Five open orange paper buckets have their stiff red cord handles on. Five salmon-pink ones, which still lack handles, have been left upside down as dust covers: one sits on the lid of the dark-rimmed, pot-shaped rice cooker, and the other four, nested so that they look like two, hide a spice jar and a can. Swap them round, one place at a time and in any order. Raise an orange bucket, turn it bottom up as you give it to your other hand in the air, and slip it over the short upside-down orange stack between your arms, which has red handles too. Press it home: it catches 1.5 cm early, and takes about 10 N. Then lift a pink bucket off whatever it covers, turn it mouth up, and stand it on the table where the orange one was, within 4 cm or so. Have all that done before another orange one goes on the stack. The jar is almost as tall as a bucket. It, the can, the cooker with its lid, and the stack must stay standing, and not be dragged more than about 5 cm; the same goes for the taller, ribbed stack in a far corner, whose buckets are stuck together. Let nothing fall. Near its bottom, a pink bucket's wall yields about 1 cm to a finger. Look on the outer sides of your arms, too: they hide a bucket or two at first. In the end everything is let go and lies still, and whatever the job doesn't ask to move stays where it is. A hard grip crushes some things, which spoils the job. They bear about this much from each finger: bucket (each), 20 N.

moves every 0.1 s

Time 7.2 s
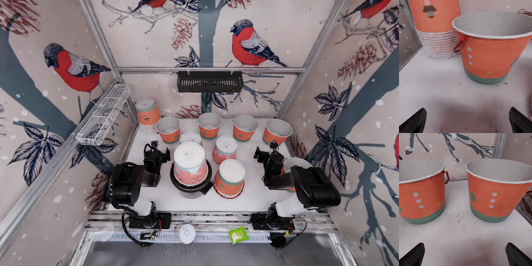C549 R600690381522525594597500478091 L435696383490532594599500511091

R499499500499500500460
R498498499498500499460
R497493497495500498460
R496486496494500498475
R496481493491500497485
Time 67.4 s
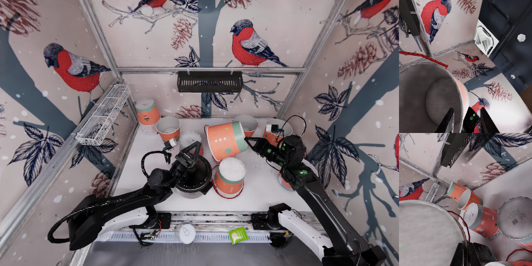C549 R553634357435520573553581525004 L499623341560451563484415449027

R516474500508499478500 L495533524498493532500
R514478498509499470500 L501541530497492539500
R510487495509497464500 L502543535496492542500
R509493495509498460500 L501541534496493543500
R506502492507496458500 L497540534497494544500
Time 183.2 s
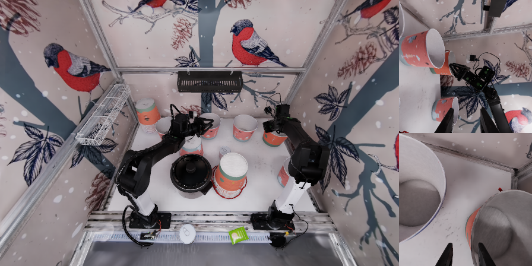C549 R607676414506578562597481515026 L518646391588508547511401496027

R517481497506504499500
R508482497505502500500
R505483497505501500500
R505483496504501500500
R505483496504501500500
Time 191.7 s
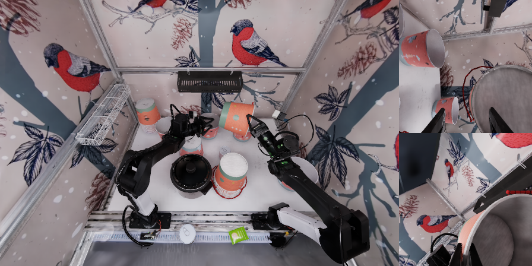C549 R552612370446467577542569559006 L518646391588508547511401496046

R499502501
R499502501
R499502501
R499502501
R500502501
R500502501
R500502501
R500502501 L509499500501500501500
R500502501 L517497499501499502500
L525495499501498503500
L530493500502498503500
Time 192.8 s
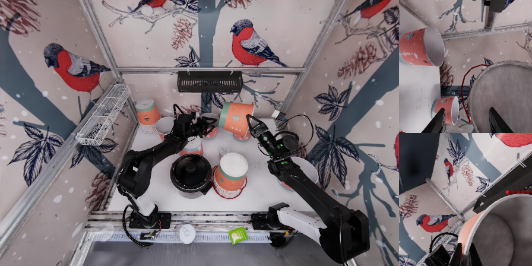C549 R552612370446467577542569559006 L523644389588509547512401496046

L527496504502498503500
L522503508500497502500
L514509510499497503500
L508509509499498502500
L505506507
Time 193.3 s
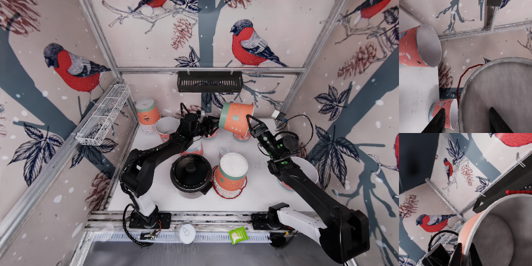C549 R552612370446468578542569558006 L528644389587509548514401495046

L505504505
L505503505
L505503505
L504503504
L503502502
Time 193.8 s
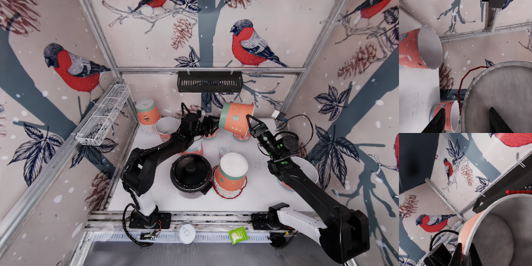C549 R552612370446468578543569558006 L529645391587510549514401495046

L502500500
L502499499
hold
hold
L501500499500500500460
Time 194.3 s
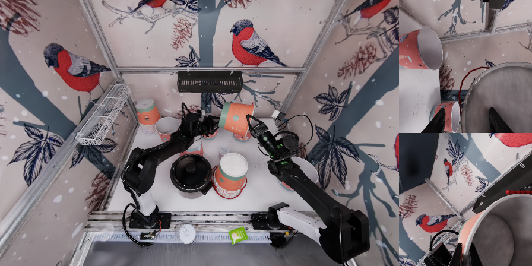C549 R552612370446468578543569558006 L529645391586510549514401495036

L500500499500500500460
L500500500500500500480
L499498500
L499498499
L499498499
L500498499
L500498499
L500498499
L500498500
L500498500
L500498499
hold
L500498499
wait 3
L500498500
L500498500
R500501501499500500522
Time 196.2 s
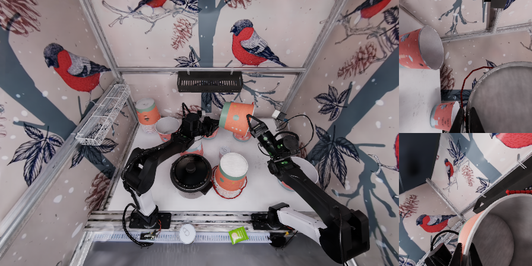C549 R552612370446467577542569559010 L530645391586511550515401495005

R500501500499500500522
R500500500500500500512
R500497498 L499502501
R500496498 L499502501
R500496498 L499502501
R506497494 L499502501
R512499490 L499502501
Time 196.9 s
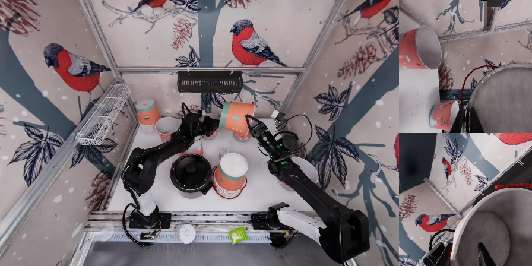C549 R552613370446469578542570557027 L530644391587509549514401494005

R526502479 L494501504
R536504470502499499500 L490500507
R541495458501497499500 L487498508499500502500
R539488450500494499500 L485496509500500504500
R529485449498493500500 L488489502505502510500
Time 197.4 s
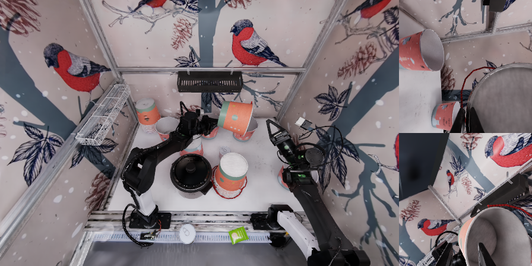C549 R572608356452463579547566559027 L527644393586512549517402494004

R520489453495493500500 L492482495510504515500
R508496466493492500500 L496474483515507521500
R501498477492492500500 L496467475518509526500
R496500488493493501500 L497465468521510529500
R493499492495494501500 L498469464522511531500
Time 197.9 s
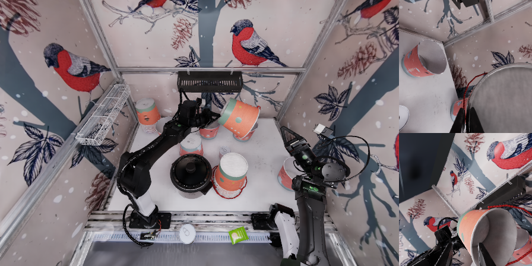C549 R578605345449465579545567559027 L526631388586522546538412470004

R494498494497496501500 L499479461521511533500
R496497495 L497485462520510534500
R497496496 L495489462520510535500
R497496496 L493490461521510535500
R498496497 L494495461522511536500
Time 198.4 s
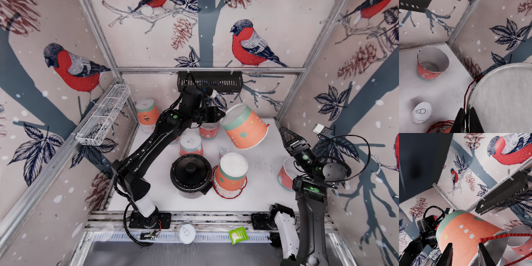C549 R577604344448467578543569558027 L527616374583536543556445438004

R498498498 L495502462522511537500
L501515463521511539500
L505526465519511541500
L509538469517510540500
L511543473515509539500
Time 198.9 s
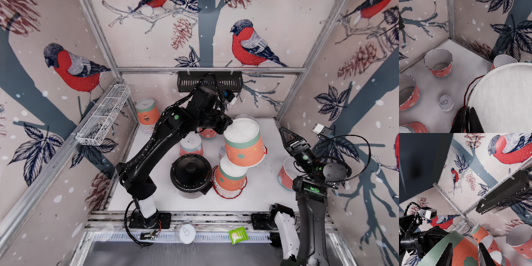C549 R576604344447467578543569558027 L532612357574553542555490417004

L506540482512506532500
L502531490509503524500
L495522499505500516500
L494514503503498510500
L495510505501498506500
